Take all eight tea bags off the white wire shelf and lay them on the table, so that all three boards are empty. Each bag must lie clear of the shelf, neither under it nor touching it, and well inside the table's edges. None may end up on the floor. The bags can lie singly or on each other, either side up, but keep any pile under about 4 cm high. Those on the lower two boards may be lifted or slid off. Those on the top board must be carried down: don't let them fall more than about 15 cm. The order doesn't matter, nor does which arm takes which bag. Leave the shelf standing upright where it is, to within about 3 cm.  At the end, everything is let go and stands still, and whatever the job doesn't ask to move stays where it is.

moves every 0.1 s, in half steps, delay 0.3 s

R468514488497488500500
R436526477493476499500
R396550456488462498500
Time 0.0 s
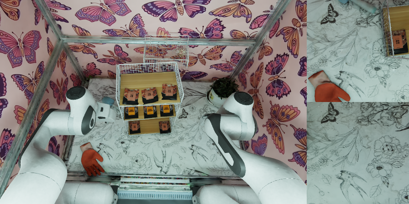C561 R585708331500600499600500497079e582621217 L433706336501600502600499498078e430621219

R364570437486452498500
R353588423486448498500
R354598418487448500500
R360610436499456502500
R364620456506464505500
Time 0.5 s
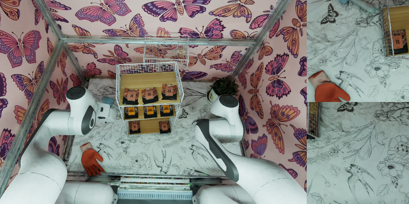C561 R571713327502600495599499516078e584621217 L433706336501600502600499498078e430621219

R368620498521482515500
R369620530532498522500
R384608556535514530500
R396602567537522534500
R407592557535522543500
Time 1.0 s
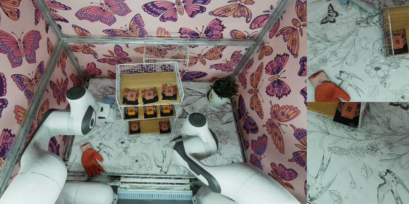C561 R544730319500600503592499540078e586619225 L433706336501600502600499498078e430621219

R412586538532520546500
R434564528524512534500e443520672
R437550522524508536500e426530649
R436546511523504541500e400540633
R453542500515502531500e410536597
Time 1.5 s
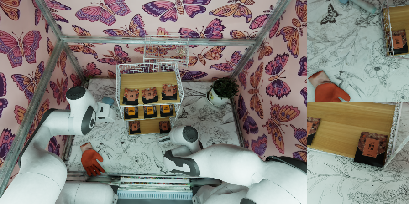C561 R528743329481594528594509533078e576615253 L433706336501600502600499498078e430621219

R474540494505500515500
R488528495
R492512501
R493502505
R495502503
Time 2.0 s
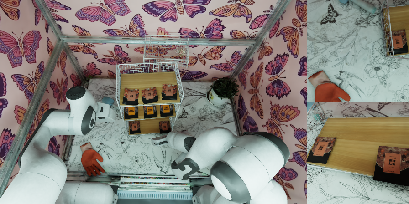C561 R519749331465585539592522533078e566619271 L433706336501600502600499498078e430621219

R497504500
R500504500
R500506500
R500506500
R498506499
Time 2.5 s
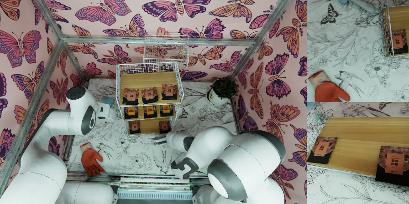C561 R518749331465585539592523533078e565620272 L433706336501600502600499498078e430621219

R498504499
hold
hold
hold
hold
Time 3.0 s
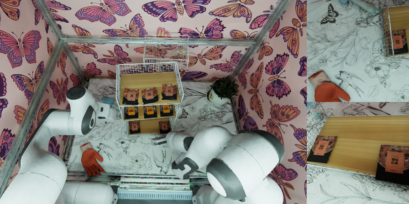C561 R518750331465585539591523533078e564620273 L433706336501600502600499498078e430621219

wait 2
R470518519505502491500
R439538538511502481500
R397568559519500466500
R363594572522498456500
R357604594522498456500
R366606614522498461500
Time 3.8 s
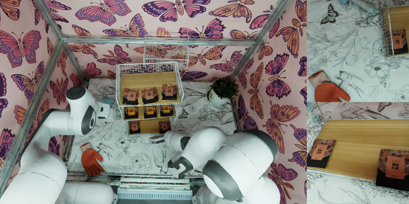C561 R515750334468585543593519532078e558623272 L433706336501600502600499498078e430621219

R406592633520500473500
R440578641517500483500
R477562607511502491500
R497550566502504494500
R504542527
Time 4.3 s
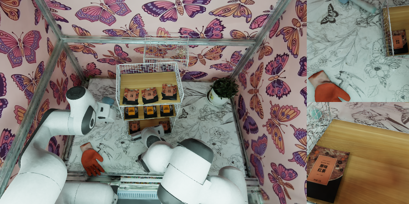C561 R491765349485583553594495535078e527640268 L433706336501600502600499498078e430621219

R500536497
R497536485
R499538483
R501530490
R503522497
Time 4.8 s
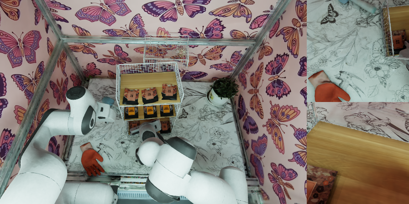C561 R489774360489581557594489534078e518652273 L433706336501600502600499498078e430621219

R504514501
R503512500496504502500
R504512498
R504510498
R505510497
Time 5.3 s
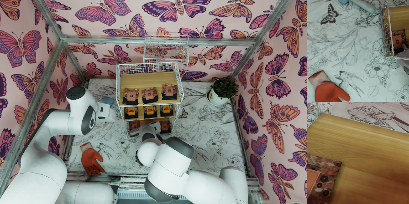C561 R489777358488581557593490534078e517654273 L433706336501600502600499498078e430621219

R504508495
R505508494
R506508490
R506510484
R509512455493502499500
R511516428491502498500
R513520401490502497500
R519524379487502494500
R524528363484502491500
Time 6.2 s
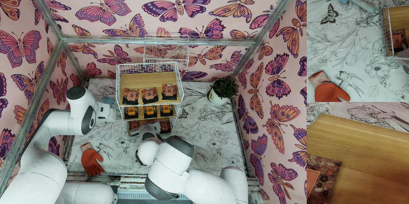C561 R488777358487581557594491534078e517654274 L433706336501600502600499498078e430621219

R530530357482500490500
R536532355481500489500
R538530359482502490500
R539522368483502489500
R540520369483502489500
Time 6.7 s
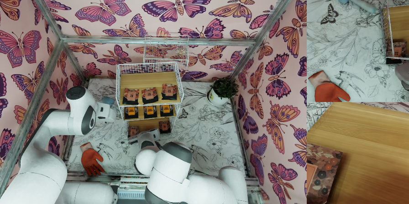C561 R487779344487583554594493533078e516652267 L433706336501600502600499498078e430621219

R540518379486500488500
R539516392486500488500
R537494419488500490500
R537474437488502490500
R558450468484502500500
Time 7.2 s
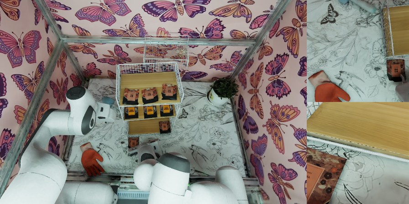C561 R488781327488585551594493533078e516650258 L433706336501600502600499498078e430621219

R577428492481500513500
R604396523477500527500
R623368544473498540500
R622358548475500545500
R613358541479500543500e735380579
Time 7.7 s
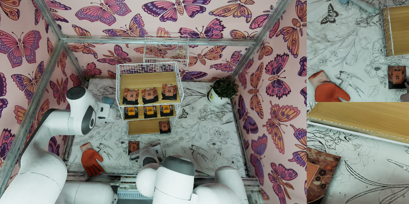C561 R492778322487587547594496534078e522644257 L433706336501600502600499498078e430621219

R579392512487500528500
R546432486493500515500
R513468464495496506500
R494490455493494502500
R497496461494496500500
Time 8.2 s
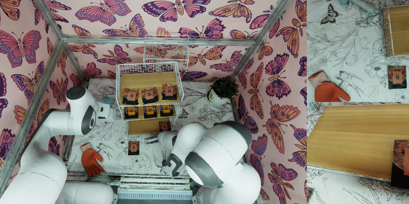C561 R511759335467586538592521532078e551628281 L433706336501600502600499498078e430621219

R505496470
R508494478
R506490484
R504488493
R503490497
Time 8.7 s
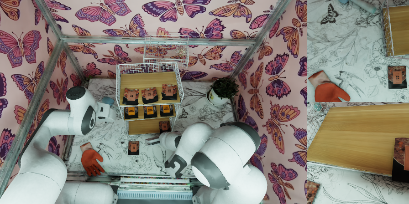C561 R510758331465587536592524532078e555625280 L433706336501600502600499498078e430621219

R502494501
hold
R500502503
R500504503
R500504503
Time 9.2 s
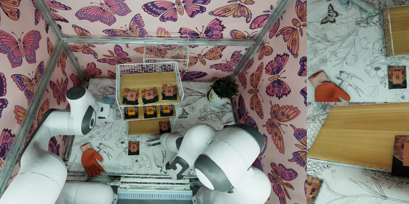C561 R511756330465587535591524533078e557624278 L433706336501600502600499498078e430621219

R500504503
R500504503
R500504503
R499504502
R499504502
R499504502
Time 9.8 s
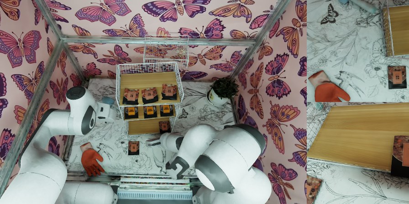C561 R511756330465587535592524533078e556624277 L433706336501600502600499498078e430621219

R499504502
R499504502
R499504502
R499504502
R490518518501510493500
R480530533503518487500
R465548560507532477500
R451564576511540472500
R451570598514536475500
R458574617515528479500
R483568625516518485500
R506558626515512489500
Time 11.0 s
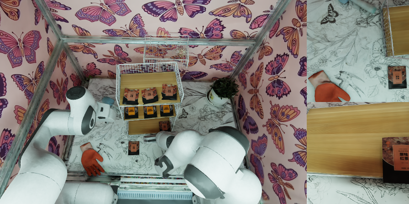C561 R509761336480589541598514516078e546628275 L433706336501600502600499498078e430621219

R512550591511508493500
R509542555507506498500
R500536521
R493536502
R491534492
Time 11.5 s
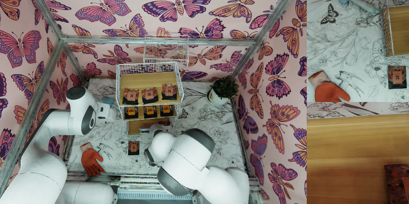C561 R506772354492587549600505507078e529642277 L433706336501600502600499498078e430621219

R492534494
R494524492
R495516490499502504500
R497516466496502505500
R501520440492502504500
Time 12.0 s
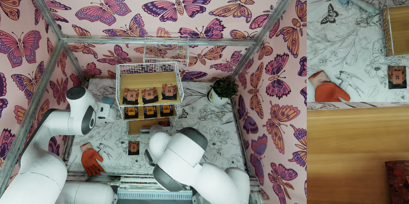C561 R507777354493586550600503508078e526646280 L433706336501600502600499498078e430621219

R503524416489502504500
R508528394485502503500
R513530377480504502500
R516534367479506500500
R521536361479506497500
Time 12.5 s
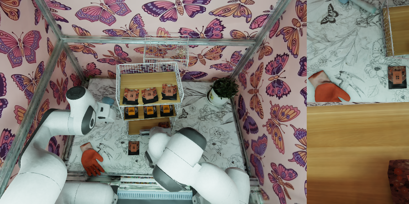C561 R506778351491586550599504510078e525647280 L433706336501600502600499498078e430621219

R522532366481506497500
R525528372481506497500
R527526373481508497500
R528526384483508496500
R526518399485508496500
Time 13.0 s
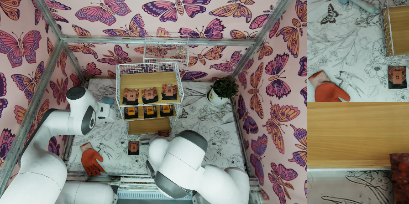C561 R505780335490589544599506511078e526644276 L433706336501600502600499498078e430621219

R523498417488508495500
R522478434490508497500
R525470453491490495500
R527462471494472495500
R535452490497450495500
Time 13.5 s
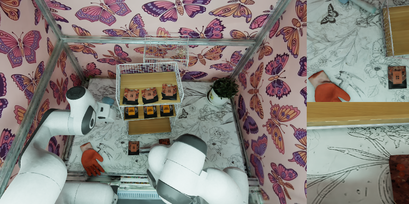C561 R507781322490591539599506510078e526641272 L433706336501600502600499498078e430621219

R540442505501434496500
R544432516504426495500
R546426520505424497500
R540430515505430497500
R532434509506438500500
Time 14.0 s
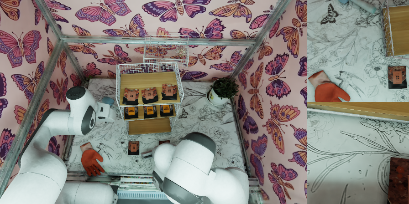C561 R509777318485593534594503534078e532636273 L433706336501600502600499498078e430621219

R523448501504458501500
R514464496503476500500
R509476492503488500500
R505482491500492500500
R505484491
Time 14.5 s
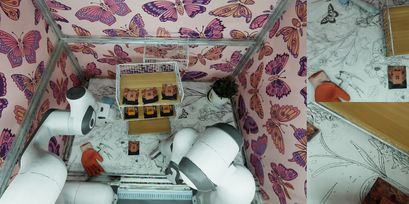C561 R514769322475593528575500566078e546630279 L433706336501600502600499498078e430621219

R504484493
R507484495
R505486497
R503490497
R501496498
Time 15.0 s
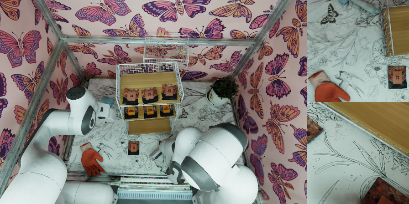C561 R515768321474593528573500569078e548628279 L433706336501600502600499498078e430621219

hold
R497504500
R499506502
R499506502
R499506502
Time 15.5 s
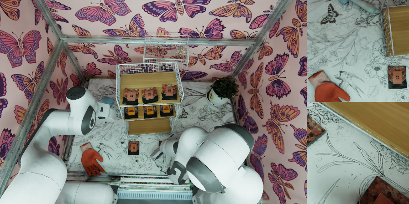C561 R515766321474592528572500569078e551626278 L433706336501600502600499498078e430621219

R499506502
R499506502
R499506502
R499506502
R499506502
R499506502
R497504503
R496502505
R496500505
R493500505
R495500503
R496500505
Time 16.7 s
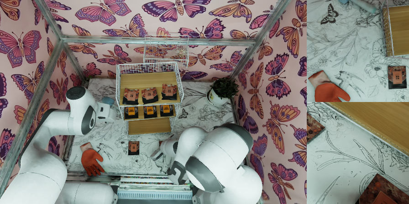C561 R516767320474593527572500569078e551627278 L433706336501600502600499498078e430621219

hold
hold
hold
hold
hold
R497460495497500497500 L474500494500490500500
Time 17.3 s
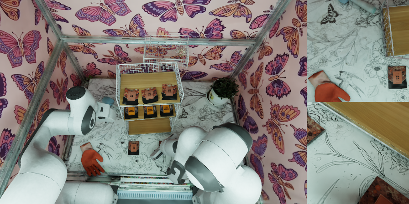C561 R515767321474593527572500569078e552626277 L433706336501600502600499498078e431621219

R494420492494498495500 L445500487500480500500
R488364487491496489500 L419500481497472500500
R486312483489494488500 L400500475497466500500
R488276477489494488500 L397500470497464503500
R499262473490492487500 L398498469497464503500
R515266476500490482500 L405498467497466503500
R521278478507486480500e663518326 L408496466497466503500
R528298489523480470500e614530347 L435496474497476503500
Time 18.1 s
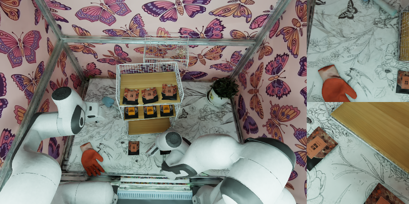C561 R510746321481596521571499571078e572617261 L419706334501600501599498515078e433621219

R534314503537476463500 L462496480499484502500
R541332514546474458500 L485494487499492502500
R544344519550472456500 L495494490
R547356522552472455500 L496494492
R549362523552472455500 L496494492
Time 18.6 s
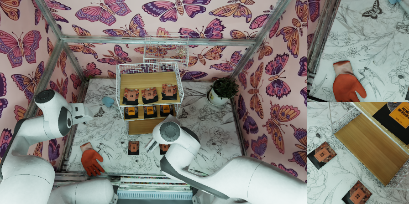C561 R511706321493595531562480576078e599618234 L406706331501600501595498530078e435621219

R552388528552474455500 L496494492
R554412535552474455500 L497494495
R556442542552476455500 L498496496
R556462548552476455500
R550480543545478459500
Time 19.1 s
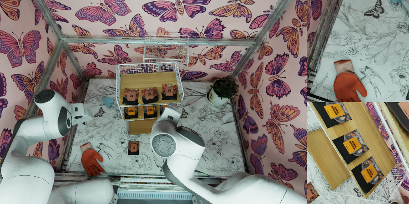C561 R515681328507578562539441570078e602622222 L405706330501600500595499531078e435622218

R549492531537482466500
R541498511524490478500
R532498496513496488500
R524496487508500494500
R521496481505500497500
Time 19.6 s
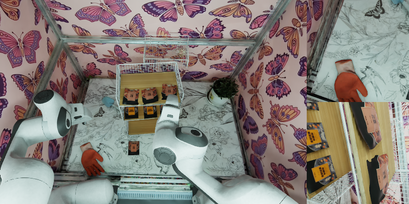C561 R521674339513554583512416553078e597623216 L405705330500600500595500532078e435622218

R523496483507500498500
R523496483505502497500
R521496484
R516494487
R511494493
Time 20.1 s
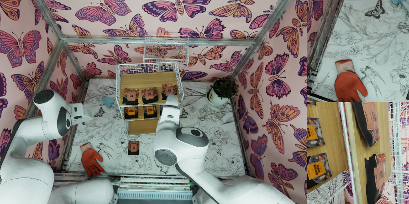C561 R522674340513551585508414551078e596623215 L405705330500600500595500532078e435622218

R505496497
hold
R497502503
R496502505
R496502505
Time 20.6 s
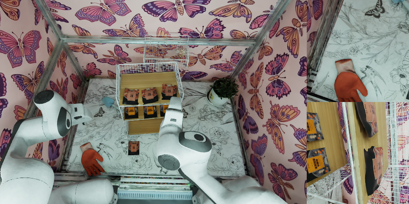C561 R525673338514549586508413548078e597626211 L405706329501600500595500532078e435622218

R496502505
R496502505
R496502505
R496502505
R496502505
R496502505
R496500505
R495498503
R496496502
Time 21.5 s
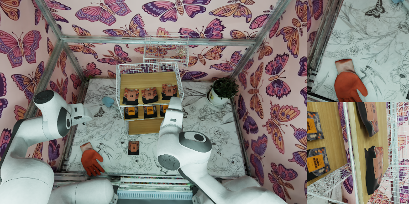C561 R525674338514549586507413548078e597626211 L405706329501600500595500532078e435622218

hold
hold
hold
hold
hold
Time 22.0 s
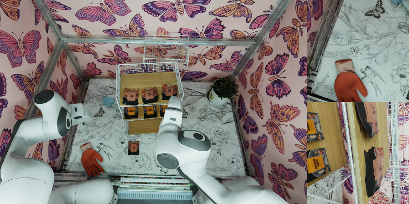C561 R524673338514549586508413549078e596625212 L405706329500600500595500532078e435622218

R498512524
R494522553
R488536592
R482546624
R476550627
R471550620502500504500
R472542579
